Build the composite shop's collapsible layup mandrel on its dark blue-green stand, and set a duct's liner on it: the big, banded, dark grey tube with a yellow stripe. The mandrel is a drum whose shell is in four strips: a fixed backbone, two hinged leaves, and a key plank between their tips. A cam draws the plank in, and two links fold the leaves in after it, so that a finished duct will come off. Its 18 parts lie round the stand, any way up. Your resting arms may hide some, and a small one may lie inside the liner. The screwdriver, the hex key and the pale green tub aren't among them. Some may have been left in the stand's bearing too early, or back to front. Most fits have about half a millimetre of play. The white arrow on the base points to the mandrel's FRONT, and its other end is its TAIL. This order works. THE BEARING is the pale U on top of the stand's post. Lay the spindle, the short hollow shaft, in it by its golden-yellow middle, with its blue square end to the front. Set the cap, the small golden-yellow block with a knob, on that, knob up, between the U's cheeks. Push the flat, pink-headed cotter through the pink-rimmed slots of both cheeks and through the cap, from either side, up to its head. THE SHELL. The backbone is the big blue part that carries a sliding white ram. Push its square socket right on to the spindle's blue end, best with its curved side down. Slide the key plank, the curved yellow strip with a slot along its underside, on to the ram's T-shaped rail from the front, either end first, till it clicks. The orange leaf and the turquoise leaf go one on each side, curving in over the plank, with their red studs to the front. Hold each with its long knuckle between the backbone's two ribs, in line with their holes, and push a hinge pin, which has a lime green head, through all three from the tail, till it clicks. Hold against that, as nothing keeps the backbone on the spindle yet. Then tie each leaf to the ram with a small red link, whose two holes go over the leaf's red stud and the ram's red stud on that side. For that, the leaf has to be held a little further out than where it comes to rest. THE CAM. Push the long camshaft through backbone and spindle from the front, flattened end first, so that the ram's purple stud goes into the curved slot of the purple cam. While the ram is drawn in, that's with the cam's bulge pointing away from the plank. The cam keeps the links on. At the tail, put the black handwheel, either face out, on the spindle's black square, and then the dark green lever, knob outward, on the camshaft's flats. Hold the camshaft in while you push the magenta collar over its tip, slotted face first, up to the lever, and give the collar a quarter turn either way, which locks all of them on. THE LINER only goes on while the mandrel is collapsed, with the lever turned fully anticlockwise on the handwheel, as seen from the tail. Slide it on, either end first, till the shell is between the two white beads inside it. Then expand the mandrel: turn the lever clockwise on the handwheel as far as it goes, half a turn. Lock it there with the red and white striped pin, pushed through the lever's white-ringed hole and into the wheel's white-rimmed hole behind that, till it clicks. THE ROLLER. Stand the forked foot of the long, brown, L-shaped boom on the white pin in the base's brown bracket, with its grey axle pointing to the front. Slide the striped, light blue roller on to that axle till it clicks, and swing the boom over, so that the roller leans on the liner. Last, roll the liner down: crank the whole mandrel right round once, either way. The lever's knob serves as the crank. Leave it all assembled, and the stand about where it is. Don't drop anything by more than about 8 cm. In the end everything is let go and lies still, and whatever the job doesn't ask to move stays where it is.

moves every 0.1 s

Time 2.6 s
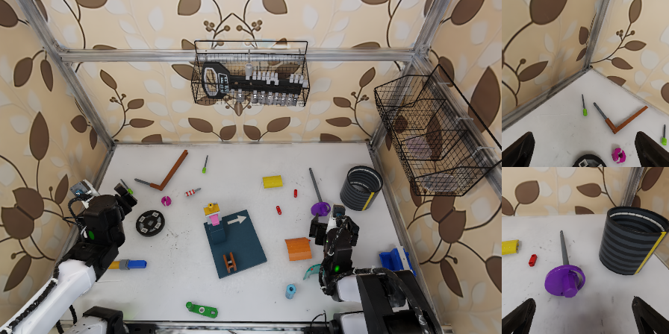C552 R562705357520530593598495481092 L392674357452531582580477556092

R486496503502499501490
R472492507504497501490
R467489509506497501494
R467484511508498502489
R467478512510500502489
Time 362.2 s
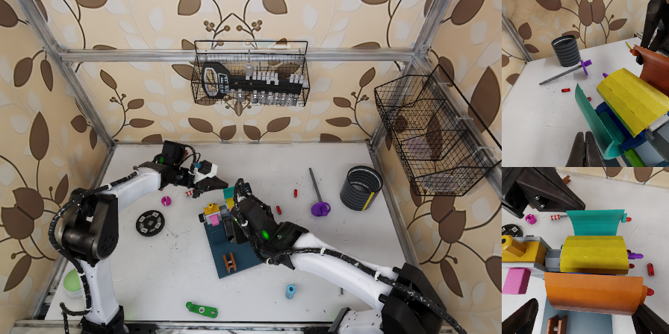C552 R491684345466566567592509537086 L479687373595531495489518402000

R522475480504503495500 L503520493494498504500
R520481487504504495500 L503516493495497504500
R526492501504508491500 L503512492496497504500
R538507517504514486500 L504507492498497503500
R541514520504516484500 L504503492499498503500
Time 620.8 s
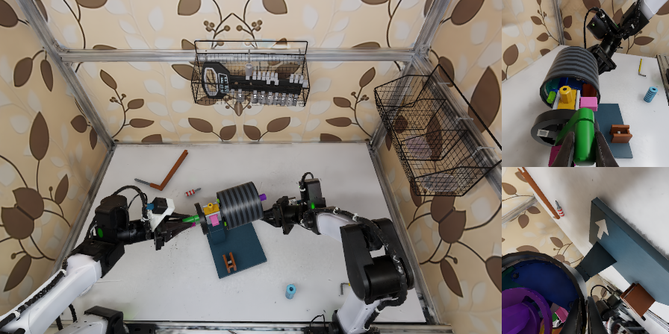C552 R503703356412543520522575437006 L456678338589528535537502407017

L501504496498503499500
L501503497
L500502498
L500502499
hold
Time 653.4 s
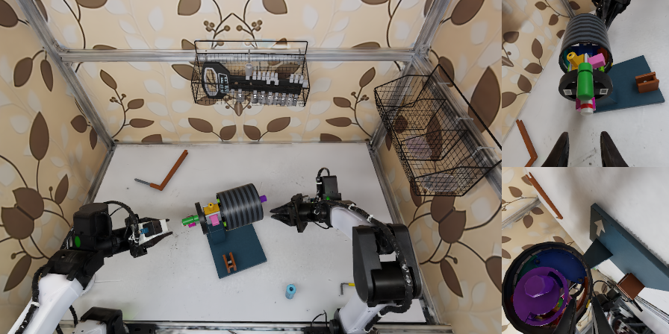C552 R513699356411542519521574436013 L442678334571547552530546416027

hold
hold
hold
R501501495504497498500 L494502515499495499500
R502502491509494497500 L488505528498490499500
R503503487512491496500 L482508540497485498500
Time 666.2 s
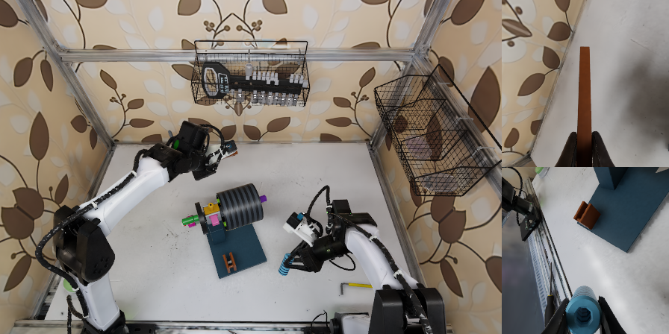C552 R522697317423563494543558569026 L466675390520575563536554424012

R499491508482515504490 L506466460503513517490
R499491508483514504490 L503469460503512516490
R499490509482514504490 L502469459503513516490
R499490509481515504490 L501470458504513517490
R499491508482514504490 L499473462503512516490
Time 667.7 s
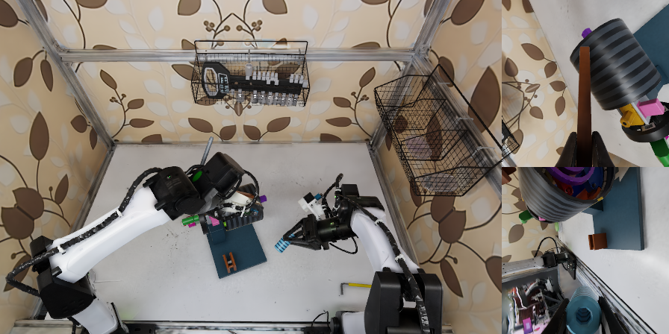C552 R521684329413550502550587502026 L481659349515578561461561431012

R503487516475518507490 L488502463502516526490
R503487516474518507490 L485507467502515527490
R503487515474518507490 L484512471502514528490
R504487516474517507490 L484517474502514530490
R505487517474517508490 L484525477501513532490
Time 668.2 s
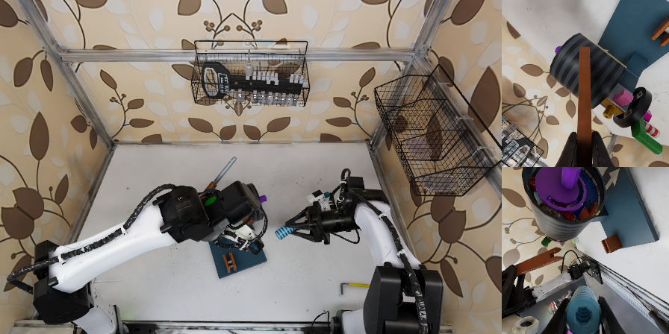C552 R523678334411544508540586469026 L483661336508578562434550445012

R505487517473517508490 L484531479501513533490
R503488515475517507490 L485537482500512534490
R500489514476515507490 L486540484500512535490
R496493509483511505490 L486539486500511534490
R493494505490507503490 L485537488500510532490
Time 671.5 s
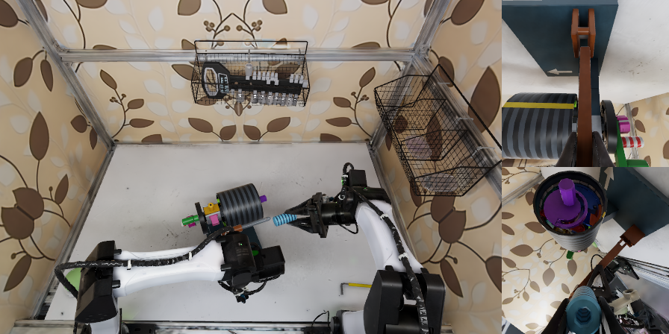C552 R521674339409539513523575438026 L480689325476574562406499465012

L502502499
L502502499
L502502499
L502502499
L502503499
L502503500
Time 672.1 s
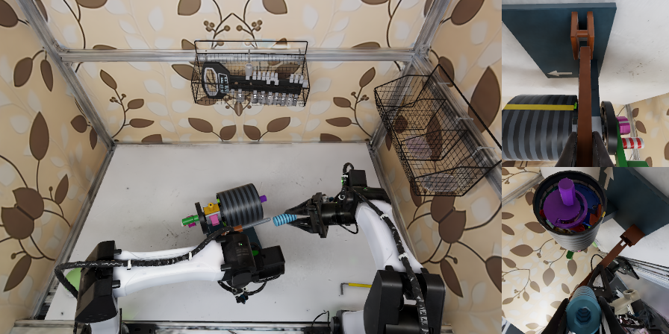C552 R521674339409539513523575438026 L480689325476575562406498466012

L502503500
L501503500
L501503500
L500502500
L500501500
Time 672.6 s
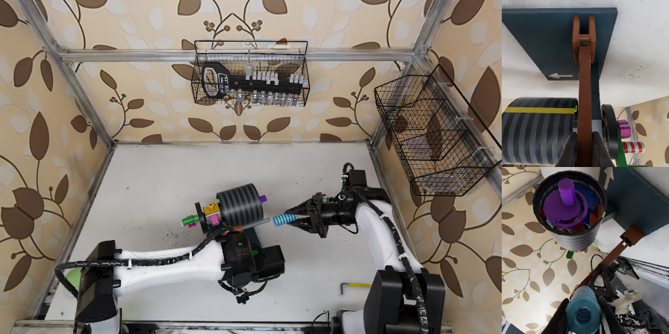C552 R521674339409539513523575438026 L480690325477576561406499465012

L500501501
hold
L500501501
hold
L500502500
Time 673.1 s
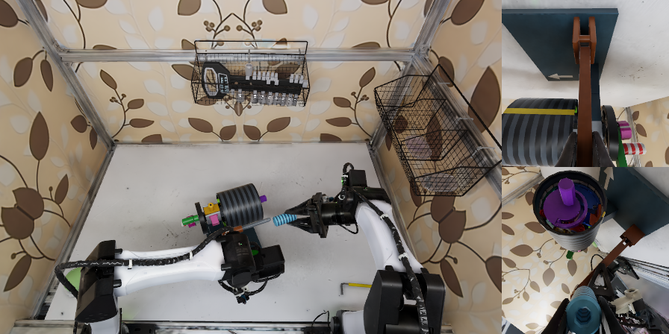C552 R521674339409539513523575438026 L480690325477576561406499465012

L500503500
L501505501501500499490
L502507502
L501508502
L501509502
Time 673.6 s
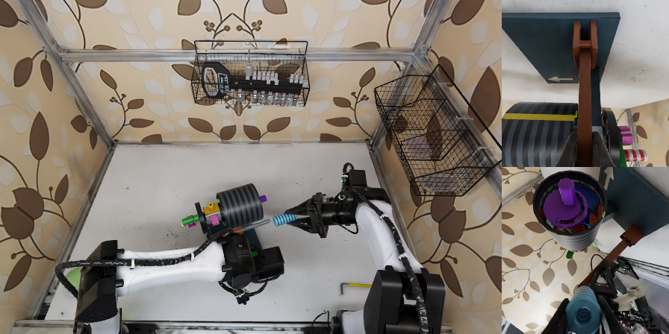C552 R521674339409539513523575438026 L480693325477576561406499465012

L501509502
L501508502
L501507502
L501507502
L501508502
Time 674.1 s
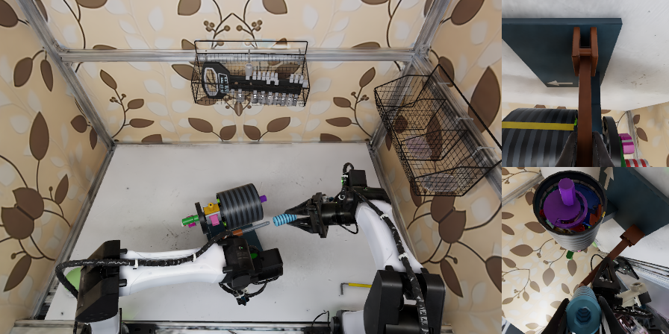C552 R521674339409539513523575438026 L480696325477576561406500465012

L502509501
L502507501
L502508500499500500490
L501509499
L500510499
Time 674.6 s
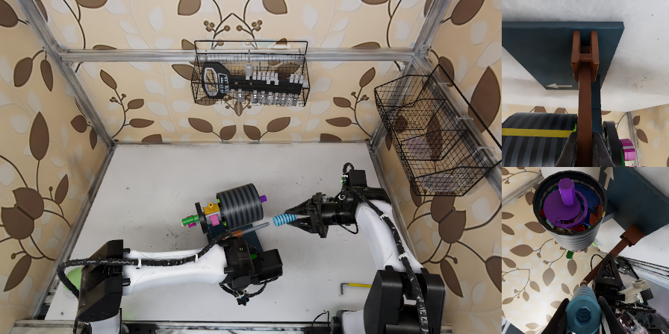C552 R521674339409539513523575438026 L480699326477576561406500465012

L500508498
L501505498
L501505498
L501505498
L501505498
L501505498
L500505499
L500505499
L500505499
L500505499
L500505499
L500505499
L500505499
R498500500 L500505499
R496499500500501499490 L500505499
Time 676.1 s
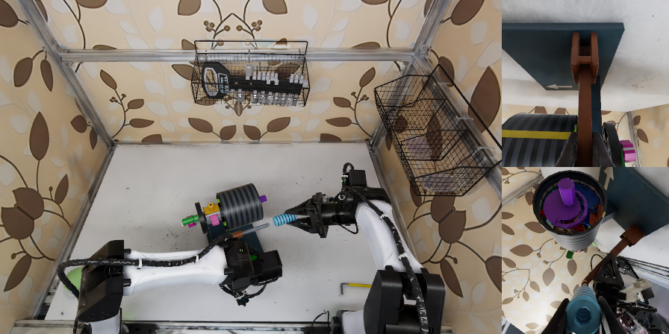C552 R521674339409539513523575438026 L480699326477576561406499465012

R494499498 L500505499
R493499496 L500505499
R496499498 L500505499
R498500501 L500505499
R500500503 L500505499
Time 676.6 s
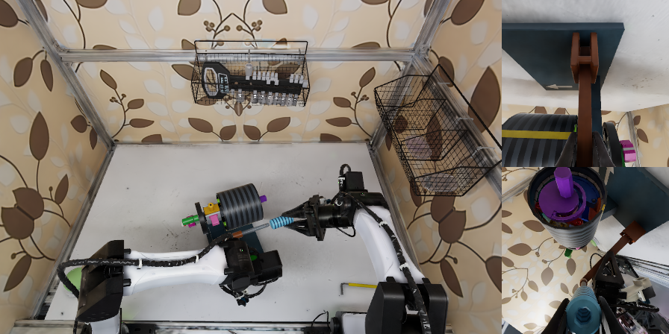C552 R519673337409539513524575438026 L480699326477576561406499465012

R500500503 L500505499
R500500503 L500505499
R500500502 L500505499
L500505499
L500505499
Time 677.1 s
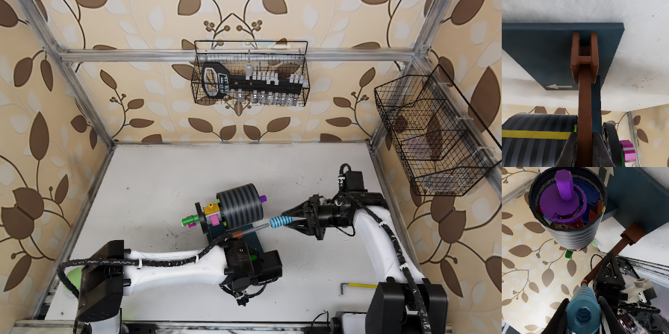C552 R519673337409540514523575438026 L480699326477576561406499465012

L500505499
L500505499
L500505499
L500505499
L500505499
L500505499
L500505499
R499500499 L500505499
L500505499
R498500499 L500505499
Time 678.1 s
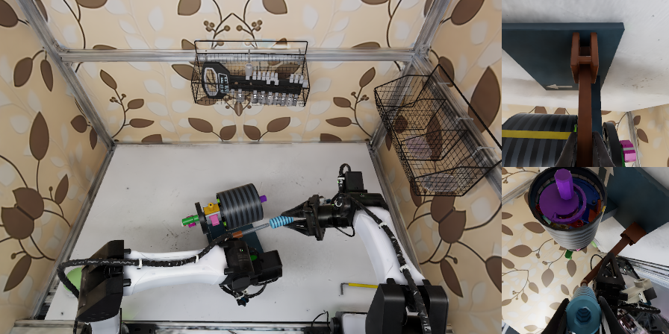C552 R519673337409540514523575438026 L480699326477576561406499465012

L500505499
L500505499
L500505499
R499500501 L500505499
R499501500 L500505499
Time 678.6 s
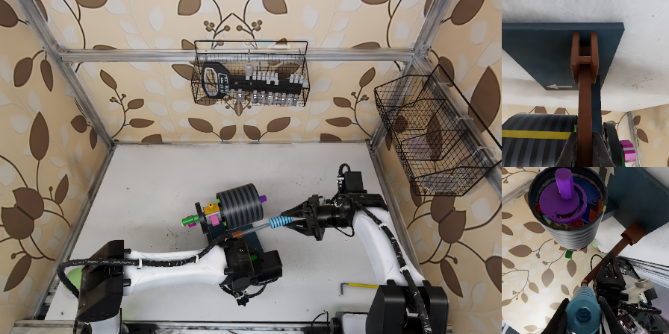C552 R519673337409540514523575438026 L480699326477576561406499465012

R499500500 L500505499
R499500500 L500505499
R499500500 L500505499
R498500500 L500505499
L500505499
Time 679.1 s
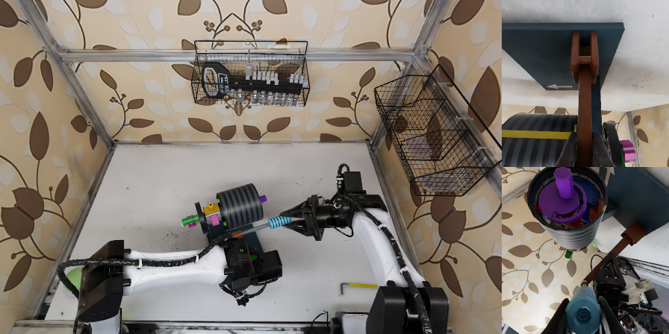C552 R518673337409540514523575438026 L480699326477576561406499465012

R499500499 L500505499
L500505499
R499500499 L500505499
L500505499
R498500500 L500505499
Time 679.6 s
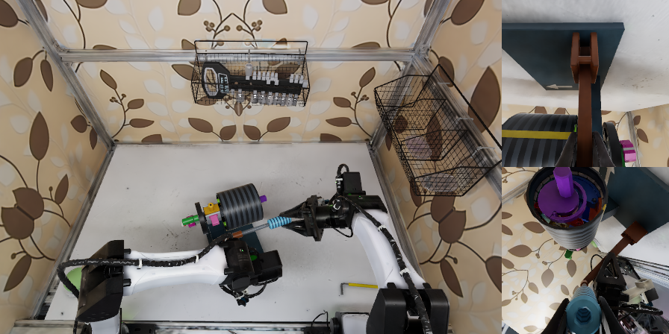C552 R518673337409540514523575438026 L480699326477576561406499465012

L500505499
R499500500 L500505499
R499500500 L500505499
R498500499 L500505499
R497500499 L500505499
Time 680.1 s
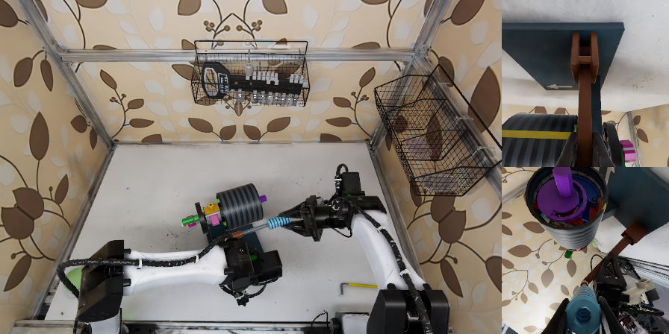C552 R517673337409540514523575438026 L480699326477576561406499465012

R496500499 L500505499
R496500499 L500505499
R497500499 L500505499
R498500499 L500505499
L500505499
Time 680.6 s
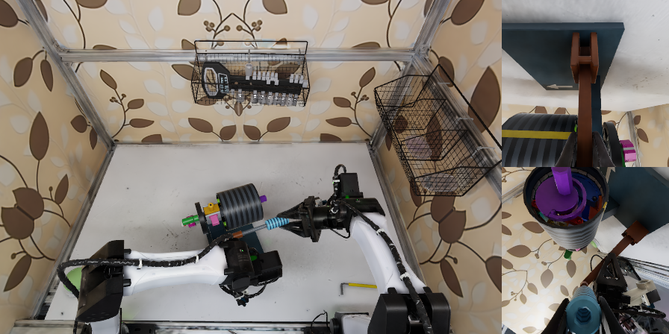C552 R516674336410540514523575438026 L480699326477576561406499466012

L500505499
L500505499
L500505499
L500505499
L500505499
L500505499
L500505499
L500505499
L500505499
L500505499
R495499500 L500505499
R491498501500502500490 L500505499
R488498500 L500505499
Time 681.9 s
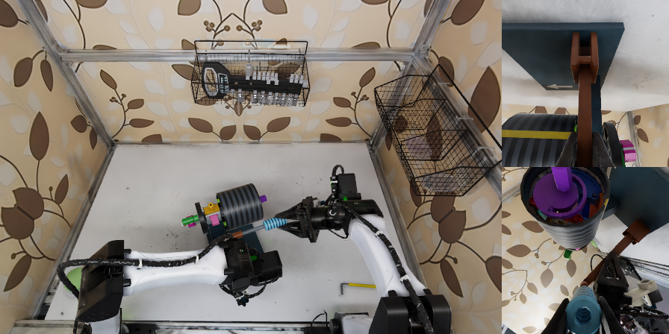C552 R514674336409540514523575438026 L480699325477576561406499466012

R487499499 L500505499
R487499499 L500505499
R487499499 L500505499
R487499499 L500505499
R487499499 L500505500
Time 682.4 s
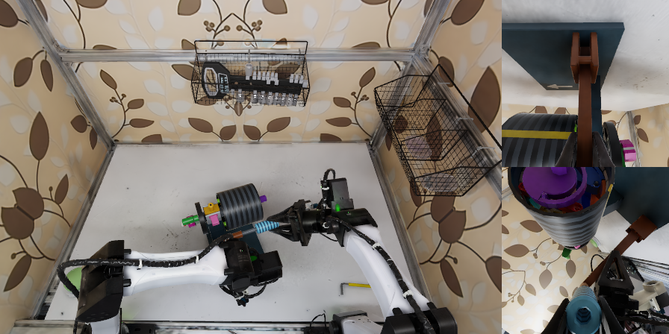C552 R509673334410540515523575438026 L480699325477575562406499466012

R487499499 L502504500
R487499499 L503504500
R487498498500500501490 L504504500499501499490
R487498497 L505504500
R487498496500499502490 L506504500
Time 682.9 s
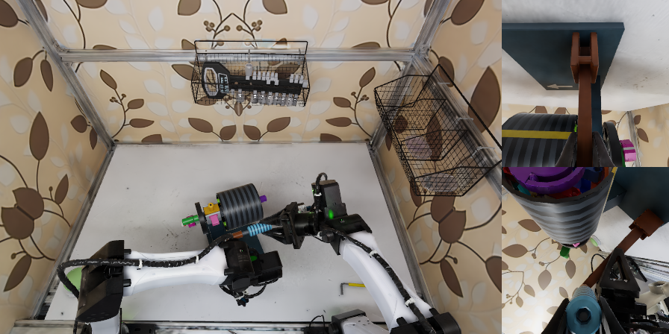C552 R504673332410541515523574437026 L480699325477575562406499466012

R488497495 L506503500
R489497495500498502490 L507503500
R489497494499497502490 L507503500
R490497493499496503490 L507503500
R489497492500496503490 L507503500
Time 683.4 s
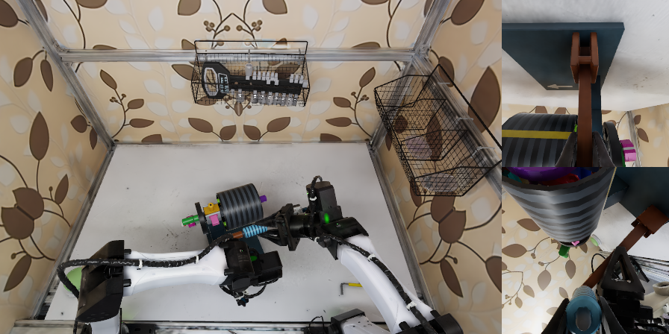C552 R501673331410540515523574437026 L480699325477575562406499466012

R490497492500495503490 L507503500
R491497492499495503490 L507503500
R494497493499495503490 L506503500
R494497493499495503490 L506503501
R494497494500495503490 L506503500
R494496494500495503490 L506503500
R495497494500496503490 L506503500
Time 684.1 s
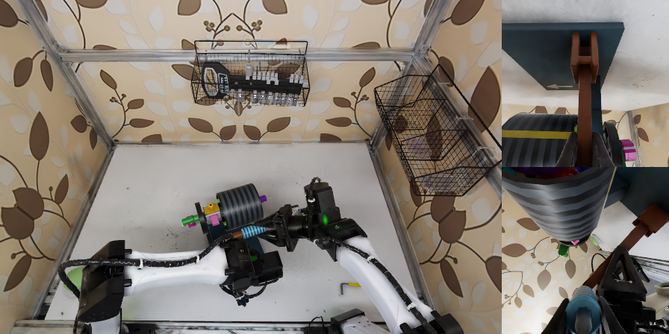C552 R500674330410540515523574437026 L480699325477575562406499466012

R495497494500496502490 L506503501
R495497494499496502490 L506503500
R496497494499496502490 L506503501
R496497495499496502490 L506503501
R496497495499497502490 L507503501
R496497495499497502490 L507503501
R496497495499497502490 L507503501
R496497495499497502490 L507503501
R496497495499497502490 L507503500
R497497495499497502490 L507503500
R497497495499497502490 L507503501
R497498496499498501490 L504502500
R498499498500499501490 L500501500500500500490
R499500499 L501501500500500500514
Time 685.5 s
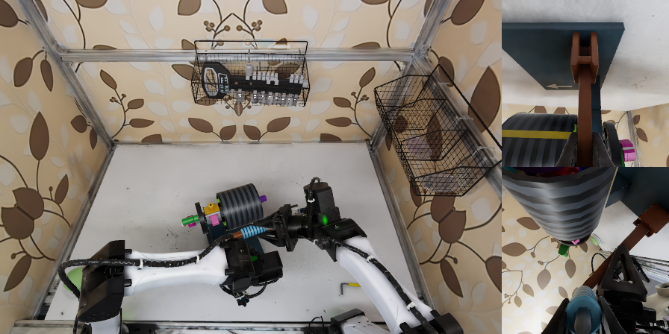C552 R500673330409540515523575438026 L480699325477575561406499465012

R500500500500500500490 L501501500499500500513
L500497496499500501511
L496488493
L497478489
L498473487
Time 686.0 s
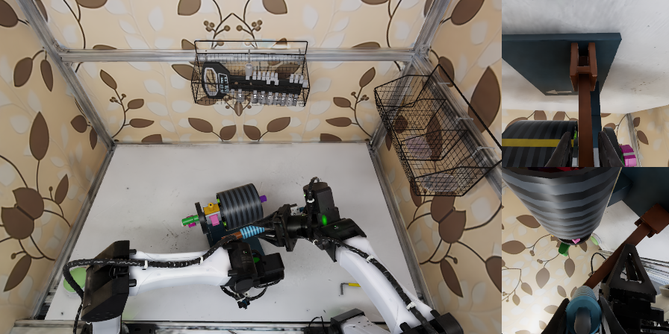C552 R500673330409540514524576440026 L481700324476577559406498466023

L500473488
L498476490
L496478492502497501500
L496480492502498501500
L497481492
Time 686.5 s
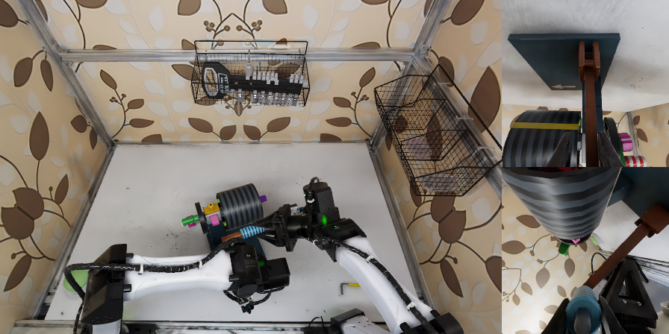C552 R500673330409540514524576439026 L483695320477577560406499466023

L496482493
L497482494
L497482494
L495484495502499500500
L494486496
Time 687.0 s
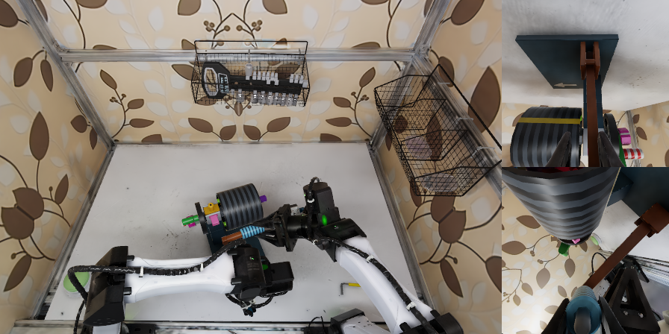C552 R500673330409540514523576439026 L485693318477577560406499466023

L493487498
L493487498
L493487498
L493487498
L494488499
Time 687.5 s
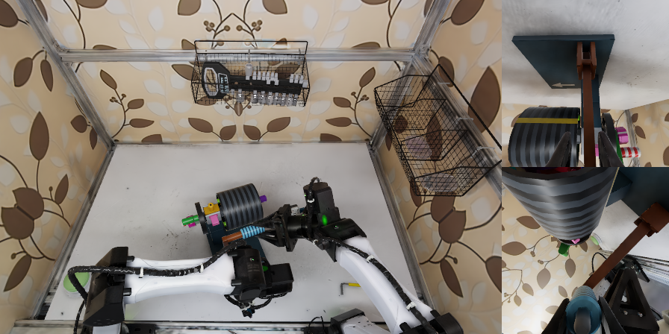C552 R500673330409540514523575438026 L484693318476577560406497465023

L496488500
L498489501
L499490502
L500493502
L500497502
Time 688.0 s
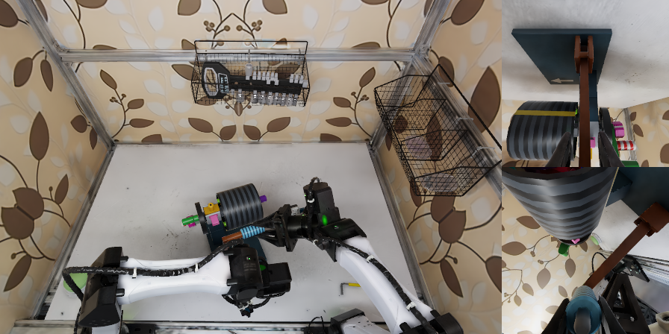C552 R500673330409540514523575438026 L483690318477576560406499465023

hold
hold
L501502501
L501502500
L501502500
L501502500
L501502500
L501502500
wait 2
L497501491495497494500
L492501482491493487500
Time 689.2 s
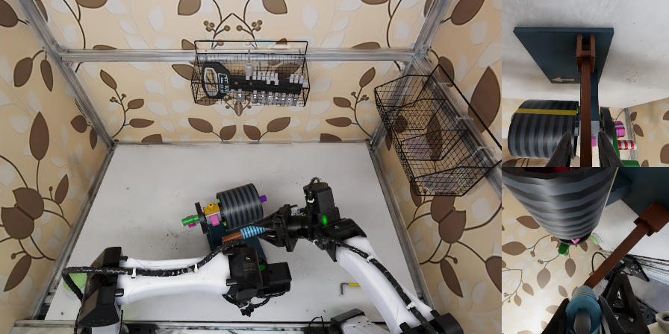C552 R500673330409540514523575438026 L483690317478577560407501464023

L488500477487490482500
L487499475485488478500
R497500507 L490500479483486477500
R494500514501500500490 L491504483482485478500
R492500520 L492506488481484479500
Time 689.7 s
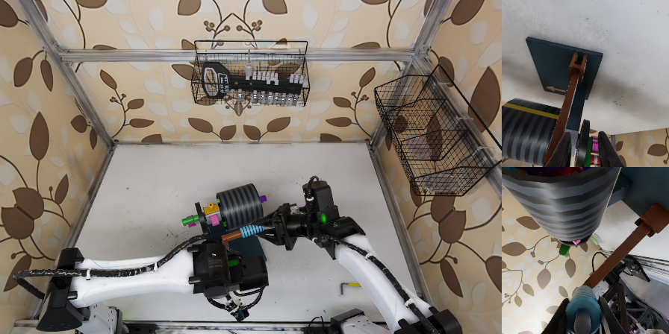C552 R499673332409540514523575438026 L477688311491589545415517451023

R491501523 L493507490481484480500
R490502523 L495505492481484479500
R490503523 L497504492480485478500
R490504523 L497502495481485478505
R490504522 L497500496482485478505
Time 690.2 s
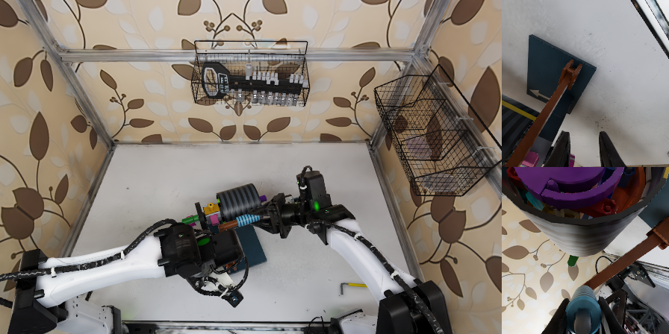C552 R497674340409539513523575438026 L471688311505596528432523431026

R490505522 L498499497482486478500
R490506522 L498499498483486478500
R490508522 L498498500483486478500
R490509522 L498497500484486477500
R492507516 L498496501484486477500
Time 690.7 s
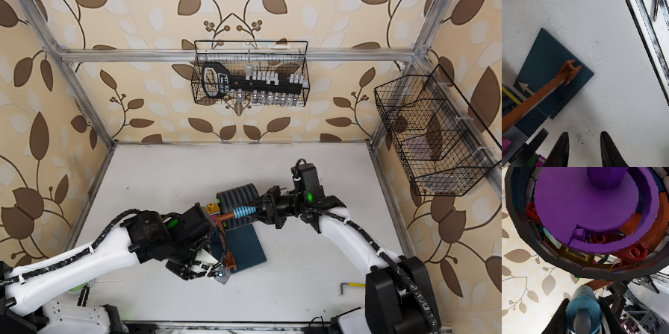C552 R494676347409539513523575438026 L465687314522596515454524415027

R494505510 L499495501485486476500
R496504505 L499494501486487475500
R497504504 L499494501486487475500
R497504504 L499492502487487474505
R498503503 L500491503488487474500
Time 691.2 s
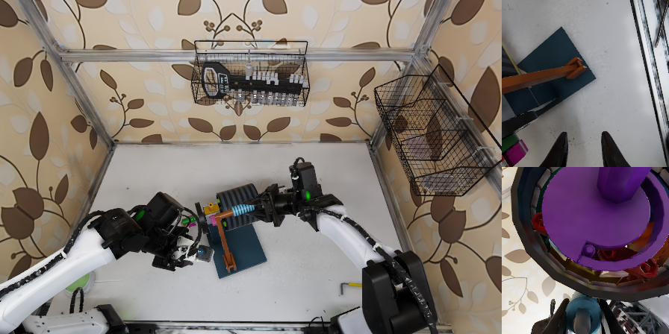C552 R493676348409538514523576439026 L458686317542590510480520404031

R499503502 L500491503488488474500
R499503501 L500490503489488473500
R500503500 L500490503489488473500
R500502499 L501489503490488473500
R501502499 L501487504491489472500
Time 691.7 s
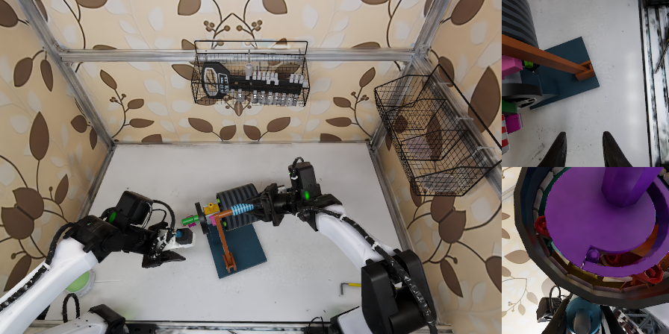C552 R493676349409539514523576440026 L452685320561579512506510401032

R501502499 L501487505491489472500
R501502499 L501486506491489471500
R500502499 L501485506492490471500
R501502499 L501484507492491471500
R501502499 L501483508492491471500
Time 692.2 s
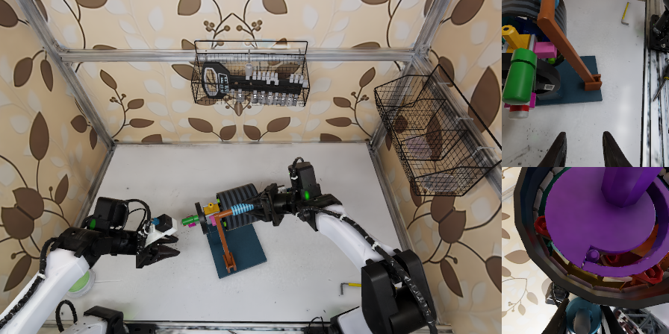C552 R493676349409539515523576440026 L448684323576562519528495404032

R501502499 L501482510492492470500
R500502499 L501481511491493470500
R500502499 L501480513492495472500
L502481513492497474500
R501502499 L502484512493499478500
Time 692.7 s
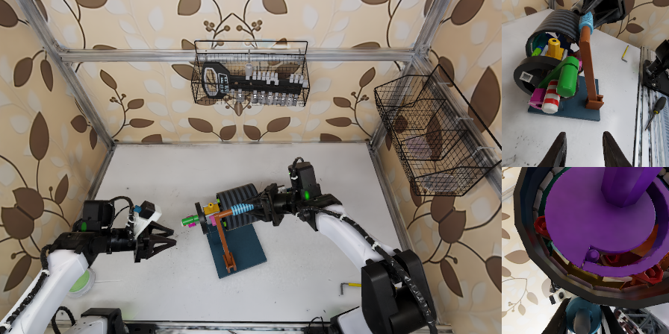C552 R493676349409539515523576440026 L446681328587543525538474411032

L502487509494501481500
L502488508496501484500
L502489507496502485500
L502490507497502486500
L501492507496502487500
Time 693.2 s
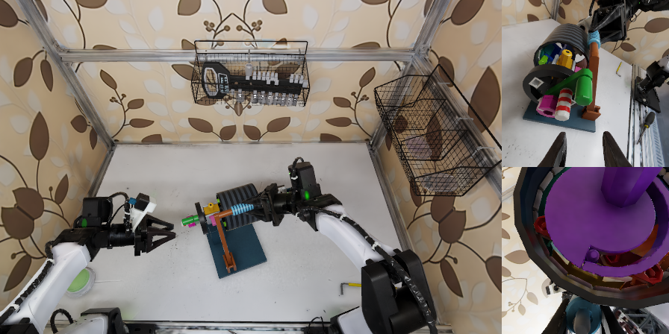C552 R493676349409539515523576440026 L445680332591533524537463415032

L501492506497502489500
L501492503499502491500
L502491501501502492500
L502491499502502493500
L502492499502503493500
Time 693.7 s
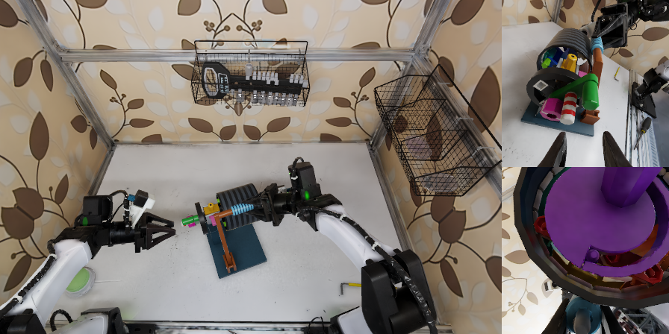C552 R493676349409539515523576440026 L445680334592531524536459416032

L502493498502503494500
L502493498502503494500
L502495498501502495500
L501497498500502496500
L501498499
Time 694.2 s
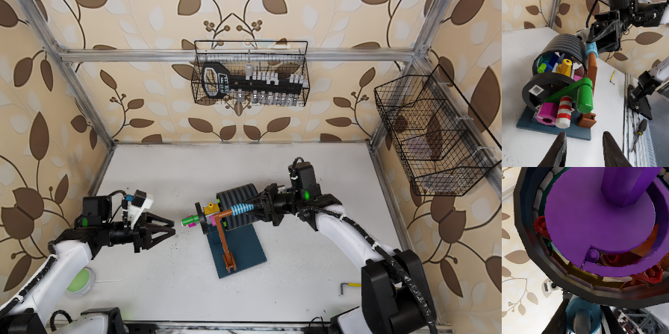C552 R493676349409539514523576440026 L445678333594526523532458415032

hold
hold
hold
hold
R500501500499500500514
R500501500499500500514
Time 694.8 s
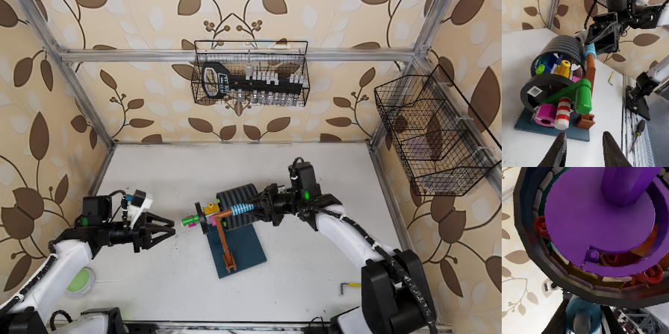C552 R492677348409539513523575438032 L446678333594525522531457415032

R500501500499500500512
R502497504
R503497504503500501500
R503497504503500501500
R504494500
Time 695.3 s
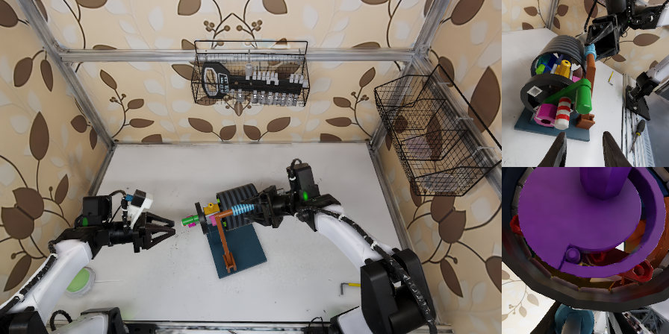C552 R492678347409540512524573436039 L446678333594525522531457415032

R505492496502500500500
R506489491
R507486488
R511483485503499500500
R514482485504498500500
